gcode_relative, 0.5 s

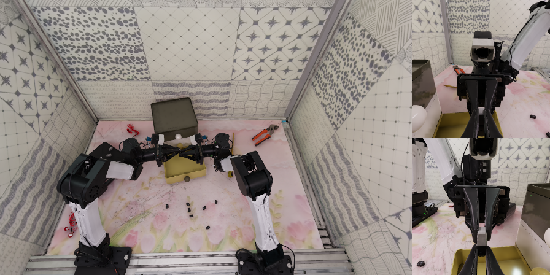R 387 41 158, -20 98 4, 98 20 -1, 11. L 384 57 185, 21 -98 4, -98 -20 3, 9. Camera -91 -79 908, 61 2 -79, 4 -100 1

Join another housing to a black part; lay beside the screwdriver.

T1 G91 G1 X0.1 Y0.1 Z0.1 A0.0 B0.0 C0.0 S0.0
T2 G91 G1 X-0.5 Y0.0 Z-0.8 A0.0 B0.0 C0.0 S0.0
